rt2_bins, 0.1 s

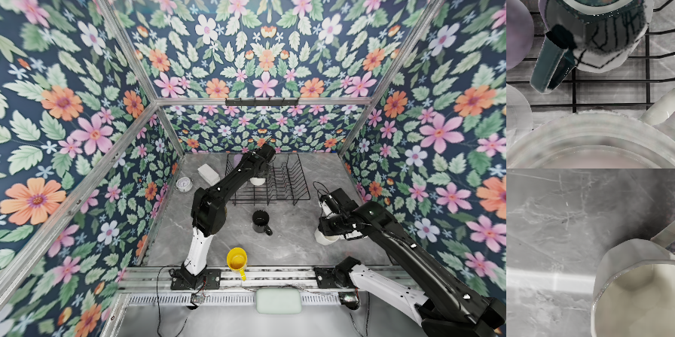R 157 -231 161, 19 6 -98, 10 -99 -4, 36. L 447 37 154, 48 -2 -88, -1 -100 2, 86. Camera -48 64 801, 63 0 -77, -1 -100 0

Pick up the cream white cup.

0 128 128 128 128 128 128 158 128 128 128 128 128 128 134
